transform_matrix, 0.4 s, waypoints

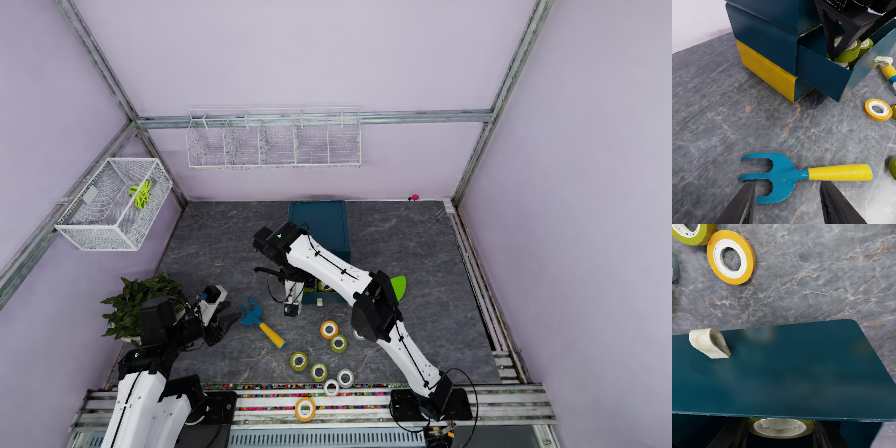R 292 24 140, 14 -15 -98, 19 97 -12, 46. L 209 221 146, 64 -58 -50, -68 -74 0, 45. Camera -115 -65 899, 64 0 -77, -1 -100 -1
right matrix: -0.972 0.189 0.139 0.292 0.169 0.975 -0.145 0.024 -0.163 -0.118 -0.980 0.140; gripper: 0.046
left matrix: 0.369 -0.676 0.637 0.209 -0.341 -0.737 -0.584 0.221 0.865 -0.002 -0.502 0.146; gripper: 0.045

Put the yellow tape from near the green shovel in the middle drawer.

right matrix: -0.973 0.187 0.133 0.292 0.167 0.975 -0.148 0.025 -0.157 -0.122 -0.980 0.135; gripper: 0.000
left matrix: 0.369 -0.676 0.638 0.209 -0.341 -0.737 -0.584 0.221 0.865 -0.002 -0.502 0.146; gripper: 0.046
